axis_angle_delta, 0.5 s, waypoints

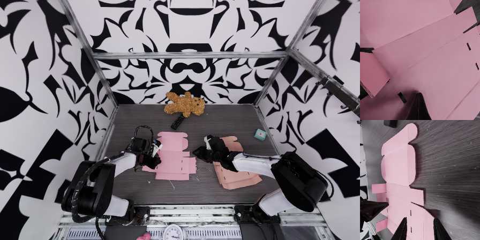R 294 -40 54, 40 61 -68, -7 -72 -69, 36. L 262 180 16, 21 -54 -82, -53 -77 36, 0. Camera -48 65 802, 62 -1 -78, -1 -100 0

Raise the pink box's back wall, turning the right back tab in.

right position: 1.0 2.4 -1.1; rotation: 0.06 0.67 0.74 16.0; gripper: 3.6
left position: -0.9 -0.1 -1.0; rotation: 0.01 0.96 -0.28 3.1
